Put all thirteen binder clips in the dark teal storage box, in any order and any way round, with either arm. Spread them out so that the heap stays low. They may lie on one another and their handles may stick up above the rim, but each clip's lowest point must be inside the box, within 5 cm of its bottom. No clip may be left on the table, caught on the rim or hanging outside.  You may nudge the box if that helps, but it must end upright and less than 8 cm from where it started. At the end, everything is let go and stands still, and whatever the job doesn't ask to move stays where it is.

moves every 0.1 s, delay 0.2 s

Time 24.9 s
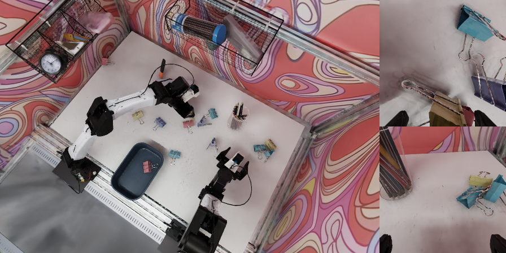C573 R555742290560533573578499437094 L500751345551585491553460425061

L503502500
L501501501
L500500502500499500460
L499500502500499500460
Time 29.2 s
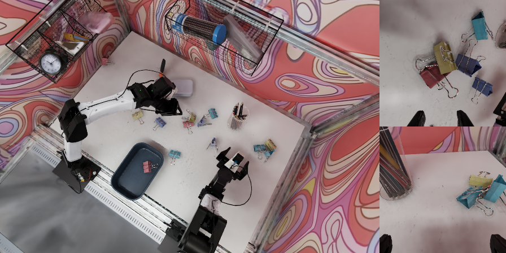C573 R555742290560533573578499437094 L486736338556583494582444489029

L504489513491482494500
L503490508494488495500
L502492507494489496500
L501494507494489496500
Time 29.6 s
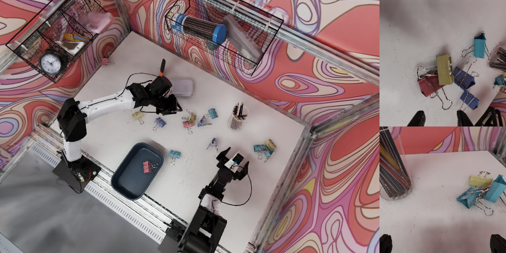C573 R555742290560533573578499437094 L487737342560580497580441511029

L500496509493488497500
L500497510493488497500
L500496508496491497500
L500497504497494498500
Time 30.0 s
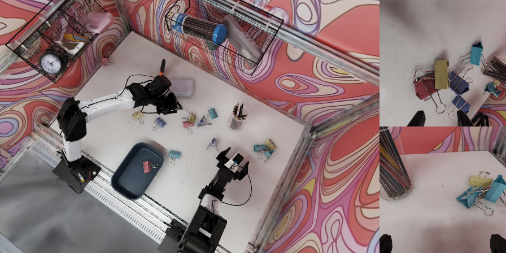C573 R555742290560533573578499437094 L487737344561579499577440523029

L500498502499497499500
L500496502
L500496502
L500496502
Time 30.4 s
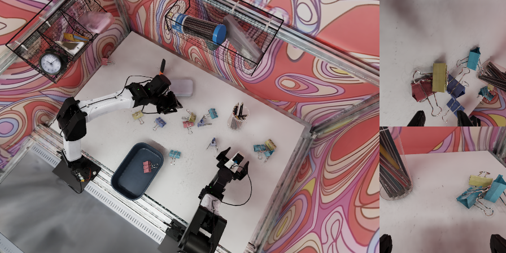C573 R555742290560533573578499437094 L487737345562578500575440529029

L500496502
L500496502
L500496502
L500497501
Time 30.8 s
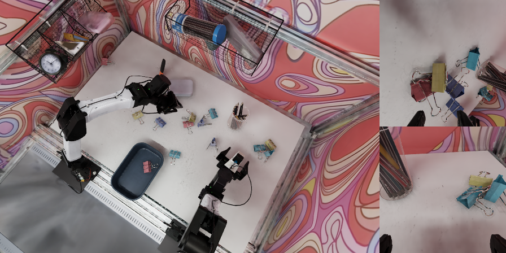C573 R555742290560533573578499437094 L487737345562578500575440529029

L500497501
L500497501
L500497500
L500497500
L500497500
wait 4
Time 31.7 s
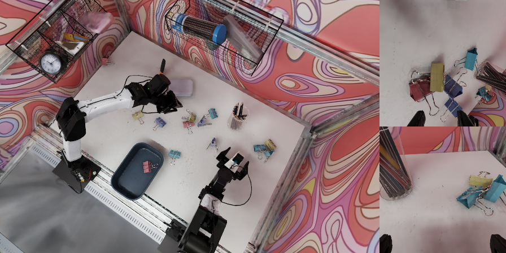C573 R555742290560533573578499437094 L487736345563578501574440529029

L509508501
L518515502501499501500
L525523502502498502500
L529533504502497503500
L528542500500498504500
L527544500500499504500
L520533501
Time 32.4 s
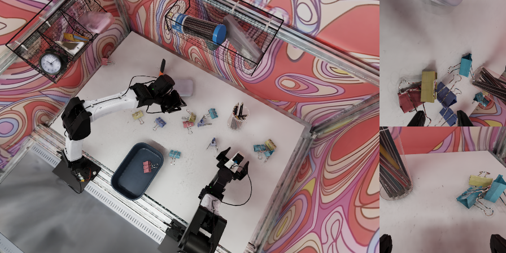C573 R555742290560533573578499437094 L493739347563578504573439529029

L513522501
L508514500
L507511500
L506512499
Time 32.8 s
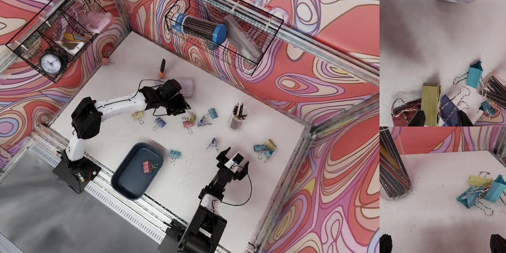C573 R555742290560533573578499437094 L497746347561579505574440530029

L506513498
L504513497
L502511497
L500506498499500501470
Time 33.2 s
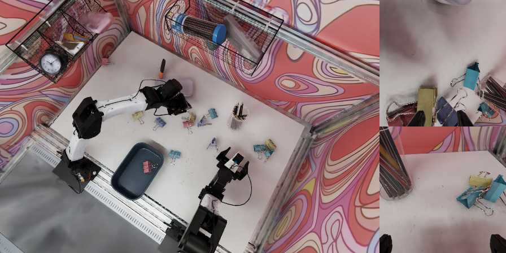C573 R555742290560533573578499437094 L498748347561579505574440530029

L500500500500500500470
L500499501500500499489
hold
hold
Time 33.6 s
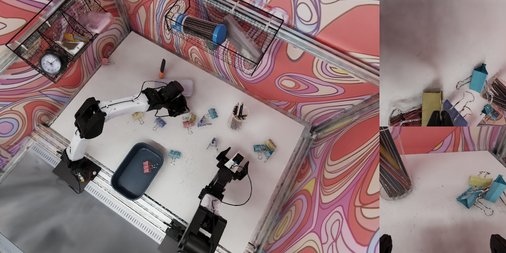C573 R555742290560533573578499437094 L498749347561579505575441530001

hold
L499483500500500501499
L499467500
L492461492505504505499
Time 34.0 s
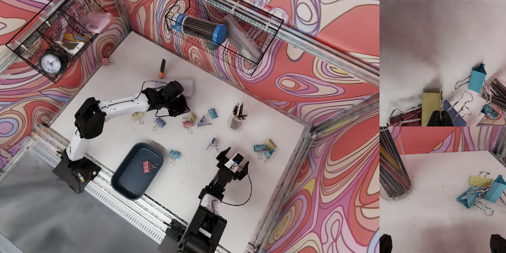C573 R555742290560533573578499437094 L499749347561579505575441530001

L484463484509507509499
L477475478509508511499
L479478479508507509499
L482480486508506506499
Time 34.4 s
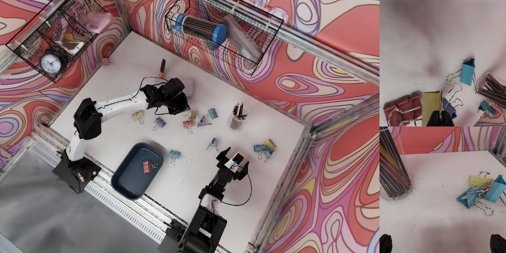C573 R555742290560533573578499437094 L498742346558581506578443526001

L482485491507505505499
L482490491505504506499
L483490490505504505499
L485488489505504505499
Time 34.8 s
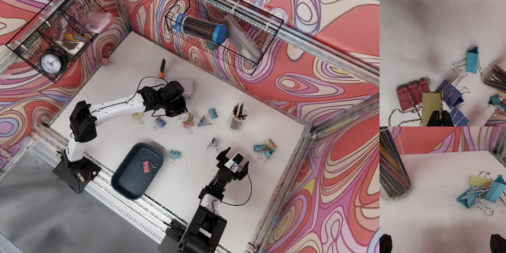C573 R555742290560533573578499437094 L495738342554584509582445519001

L486487489504504504499
L489487492504503502499
L490488495503503502499
L490489496502502501499
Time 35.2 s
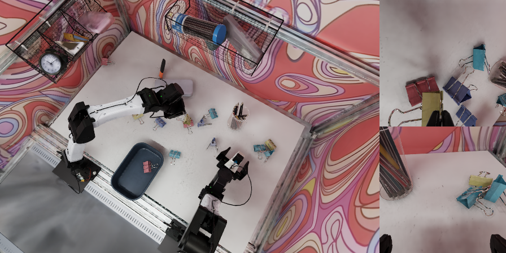C573 R555742290560533573578499437094 L493738340551586510584448515001

L492489496
L492489496
L494489497
L496493498
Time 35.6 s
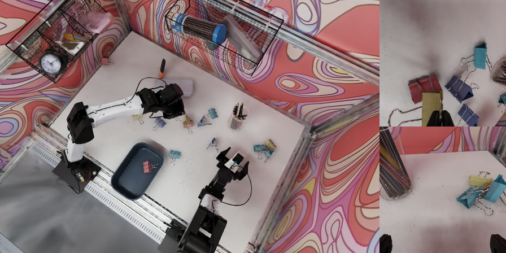C573 R555742290560533573578499437094 L492738339550586510585449514001

L497499498
L498503499
L499503499
hold
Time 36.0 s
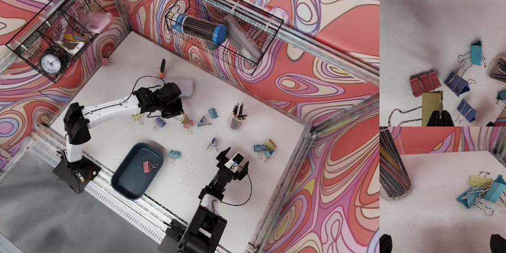C573 R555742290560533573578499437094 L491735339551586511585448512001

hold
hold
L496488495505503505499
L491476490510507509499
L484470482514510512499
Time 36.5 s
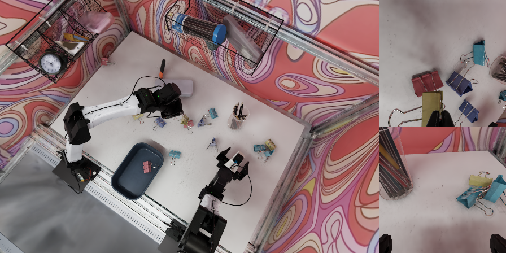C573 R555742290560533573578499437094 L490735339549586510585450512001

L478469478516511512499
L469478475516511513499
L466487476516510514499
L463498476516509516499
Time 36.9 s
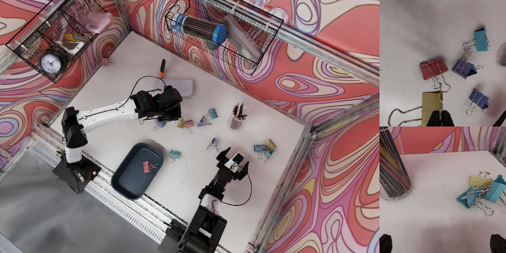C573 R555742290560533573578499437094 L487728331543589516590457497001

L464503476516509517499
L465503477517509517499
L466499477517509516499
L466496478518509515499
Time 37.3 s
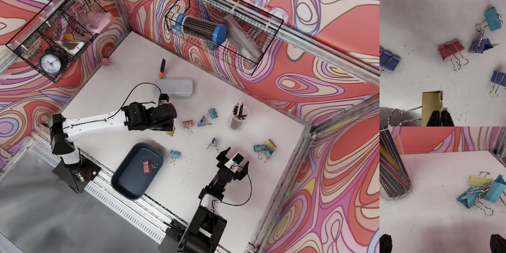C573 R555742290560533573578499437094 L478725321533591525594472480001

L466495479518508515499
L466495479518508515499
L465495480518508516499
L465496480518508516499
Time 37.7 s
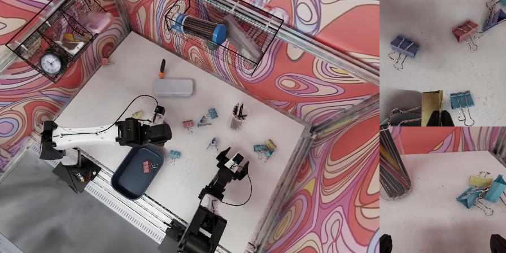C573 R555742290560533573578499437094 L468723308524590537593490463001

L464495480519507516499
L464497480519507516499
L463498480519506516499
L466508485518505515499
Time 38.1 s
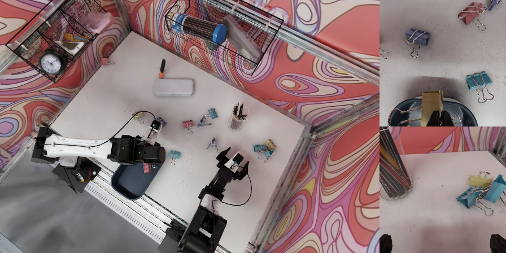C573 R555742290560533573578499437094 L461722299519587546588506452001

L469517490517503513499
L478528500513500509499
L487535506509498505499
L496536508506497501499
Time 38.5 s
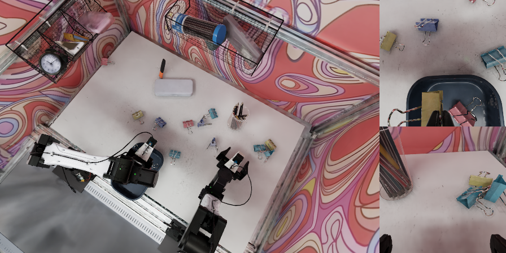C573 R555742290560533573578499437094 L452726290513582556580525445001

L502534507504497499499
L505530506503497498499
L505522505503497499499
L503521506504497500499
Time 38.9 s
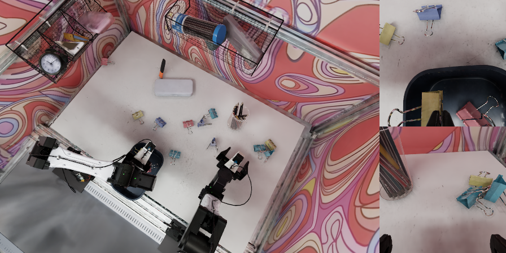C573 R555742290560533573578499437094 L449735290511580559578530445001

L502520506504497500499
L499521507504497501499
L499520506504497502499
L499517506504497502499
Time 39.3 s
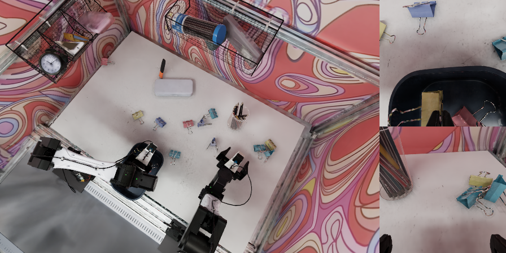C573 R555742290560533573578499437094 L450741290512580559579528445001

L499517506504497502499
L498517507504497502499
L498517507504497502499
L498514507504497502499
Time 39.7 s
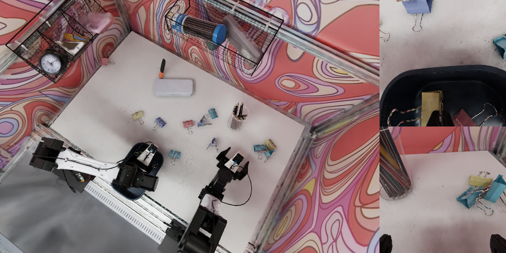C573 R555742290560533573578499437094 L450743290513580559579527445001

L497510507504497502499
L497508507504497502499
L496508507504497503499
L496508507504497503499
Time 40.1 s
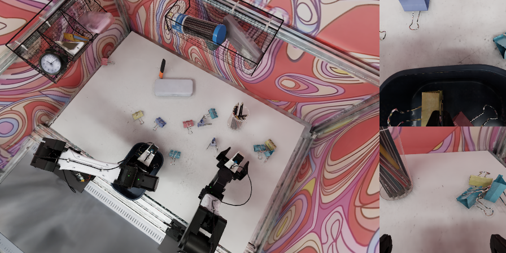C573 R555742290560533573578499437094 L451745290513580559579527445001

L496508507504497503499
L496507507503497503514
L496503505502498502512
L497501504501499502509
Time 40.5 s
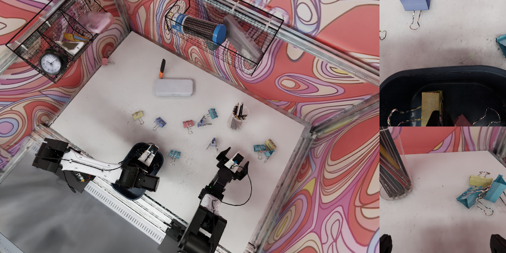C573 R555742290560533573578499437094 L451746291512579560580529447003

L497501502
L497501501
L498501500
hold
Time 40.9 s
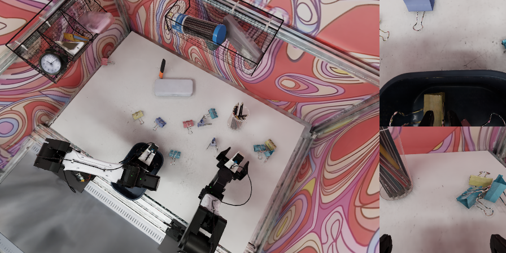C573 R555742290560533573578499437094 L450747292510578561580530448013

hold
hold
hold
hold
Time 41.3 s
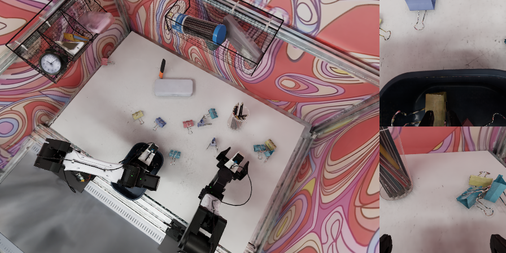C573 R555742290560533573578499437094 L450747292509578562580531449013

L500484500499500500540
L501468501499500500540
L504458508494502499540
L508453515488503497524
L507464525485504498515
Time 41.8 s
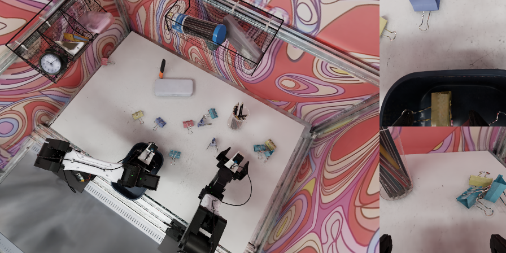C573 R555742290560533573578499437094 L449744293507578562580533449056

L509477528483506499500
L512493527483509499500
L517500525482510498500
L522500524482511495500
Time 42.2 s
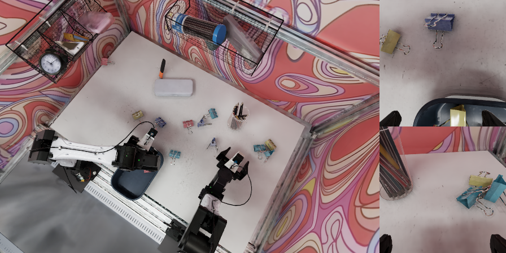C573 R555742290560533573578499437094 L449736304505585553581528448075

L525499524482511493500
L528498525483511492500
L530499526483511492500
L527498514487510493500
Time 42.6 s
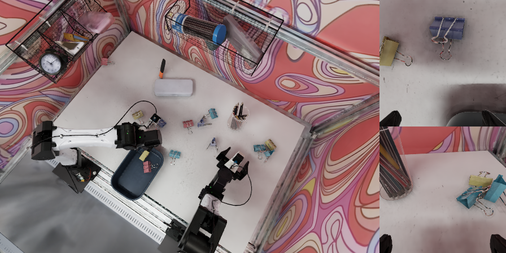C573 R555742290560533573578499437094 L450738317504593536579520442075

L525497512488510493500
L524496511489510492500
L524495514490509493500
L519495511492506493500
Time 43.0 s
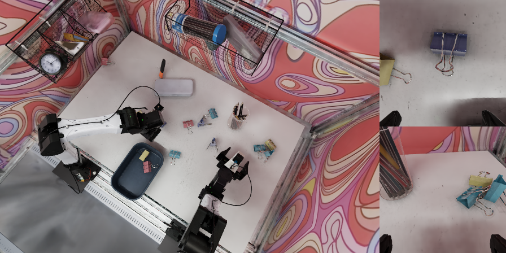C573 R555742290560533573578499437094 L453740323506597525576511436075

L518494508495506494500
L517494505496506494500
L517494507497505494500
L516494508497504494500
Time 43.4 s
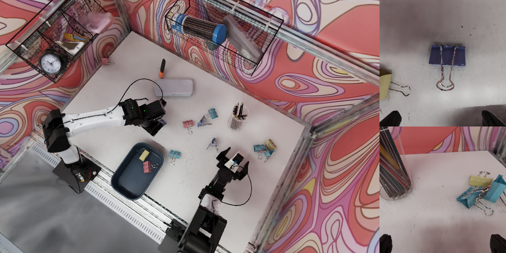C573 R555742290560533573578499437094 L455741328508598519575507434075

L515494508497503494500
L516493507498503494500
L516493507498503494500
L515493506498503494500
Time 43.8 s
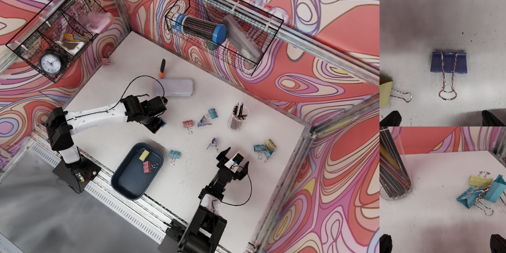C573 R555742290560533573578499437094 L456742331508598517574506433075

L514493504498503494500
L513492501499503494500
L513492500499503494500
L514492499499503494500
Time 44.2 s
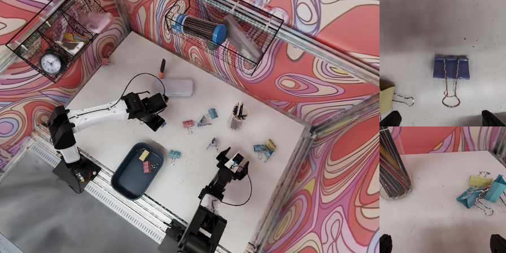C573 R555742290560533573578499437094 L456742333508598516574505433075

L514492499499503494500
L512493500500502495500
L508496500500501497500
L505498499
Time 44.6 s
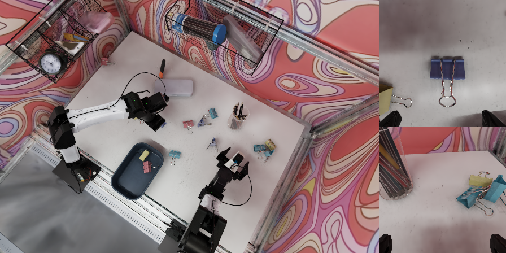C573 R555742290560533573578499437094 L458741332511598515573502432075

L504499500
L502500500
hold
hold
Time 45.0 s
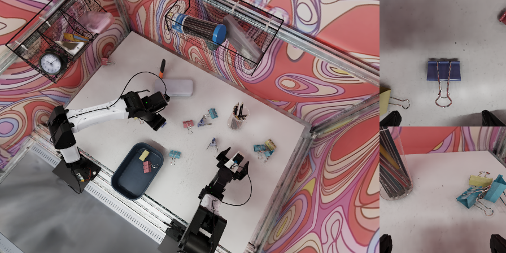C573 R555742290560533573578499437094 L459740332512598514573501432075

L504512502
L506525503
L505524503
L502528502
L501526502
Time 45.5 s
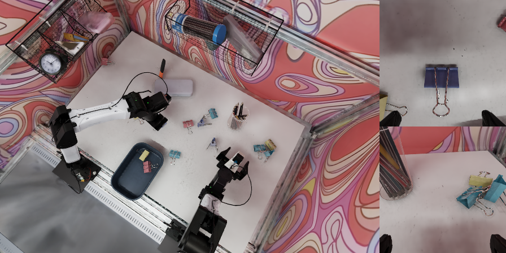C573 R555742290560533573578499437094 L461744333513598515573501432075

L501526502
L499520501
L499518501
L499515501
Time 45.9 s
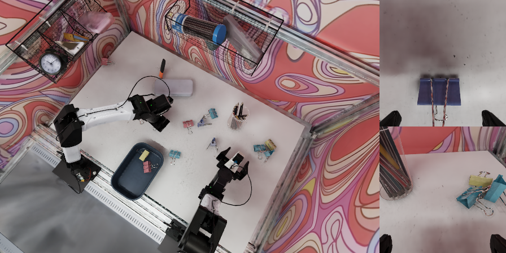C573 R555742290560533573578499437094 L462750334513598515573501432075

L498516500
L496517500
L496517500
L496516500
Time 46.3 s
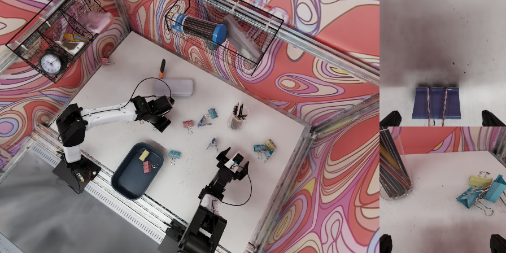C573 R555742290560533573578499437094 L464753335514598515573500431075

L496516500
L495514500
L494511499
L493508499
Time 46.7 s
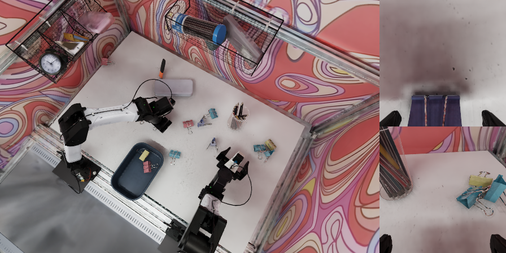C573 R555742290560533573578499437094 L464756335514598515573500431075

L493507499
L493506499
L493506499
L493505499
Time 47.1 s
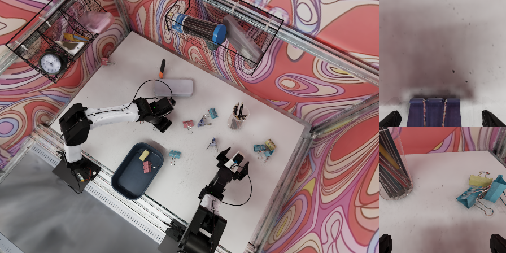C573 R555742290560533573578499437094 L464757335514598515573500431075

L495504500
L497502500
L500500500500499499460
L500499500500499499460
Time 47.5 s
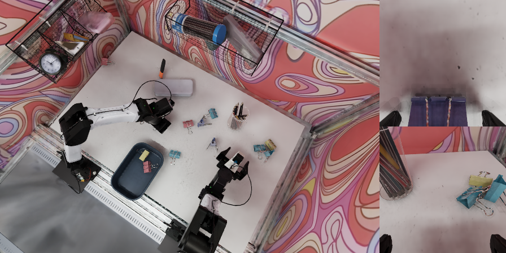C573 R555742290560533573578499437094 L463758335513598515573501431075

L500499500500499499460
L500499500500499500460
L500499500500499500460
L500499500500499500460
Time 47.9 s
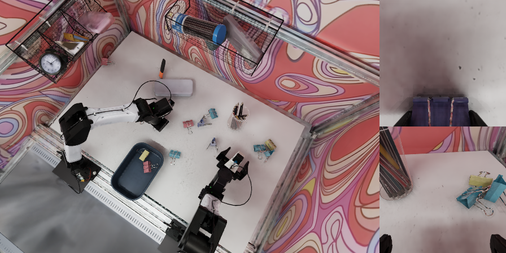C573 R555742290560533573578499437094 L463759335513598515573501431049

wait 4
L500481499500502500490
L499464498500503500490
L499450492501511499490
L498439485501517497490
L494441475501522497490
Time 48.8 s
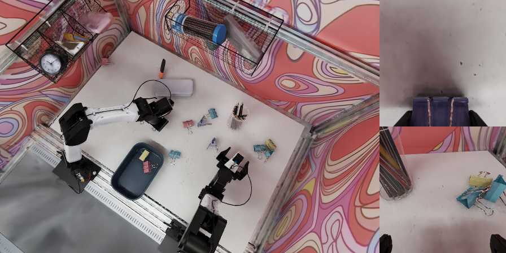C573 R555742290560533573578499437094 L462756334511598514573502431049

L491449469501524498490
L490462461500525499490
L488471456499525500490
L484478455499524501490
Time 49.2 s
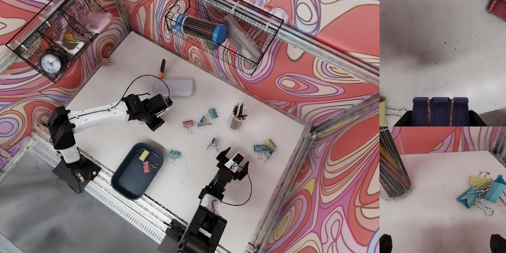C573 R555742290560533573578499437094 L460741329516598513561501421049

L484481455499524501490
L485482455500524500490
L486482455500524499490
L486483454500524499490
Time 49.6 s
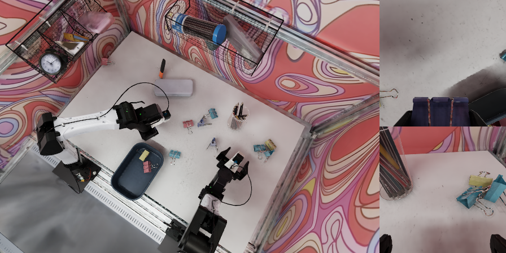C573 R555742290560533573578499437094 L456736316517598509542501409049

L487483455500523498490
L487485455499523499490
L487487455499523499490
L488488454499523499490
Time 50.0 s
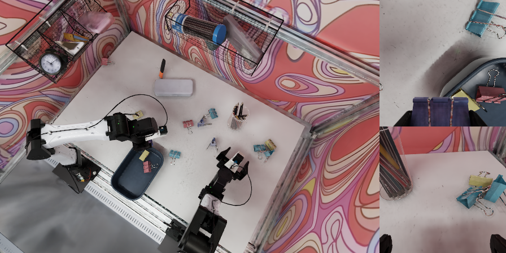C573 R555742290560533573578499437094 L453732303518598505521501402049

L488489454499522499490
L489490454499522499490
L489491454499522499490
L489493454499522499490
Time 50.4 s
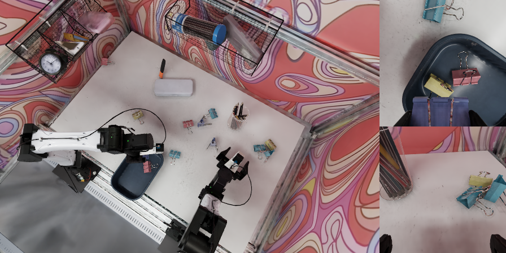C573 R555742290560533573578499437094 L450730289519598501500501400049

L489494455499522499490
L489497456499522499490
L490500456499522499490
L492512465499522499490
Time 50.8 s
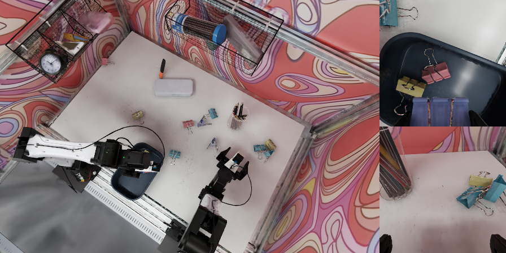C573 R555742290560533573578499437094 L448730274518598497479501402049

L495522474498522498490
L499532486498520497490
L503536491498519496490
L508534492498515495490
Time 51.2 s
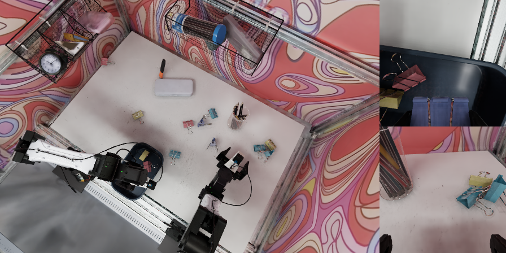C573 R555742290560533573578499437094 L444736265514599494460500409049

L511530492498510495490
L512525493497507495490
L511514493497505495490
L509511494497504496490
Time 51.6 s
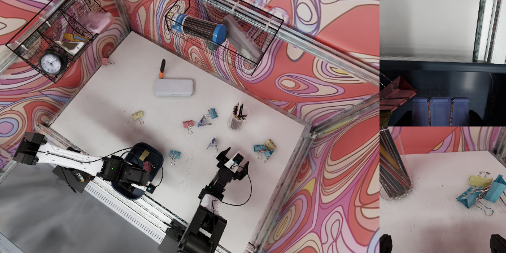C573 R555742290560533573578499437094 L443747264513599492450500413049

L508510495498503496490
L505512496498503498490
L503512496498503499490
L504510496498503498490
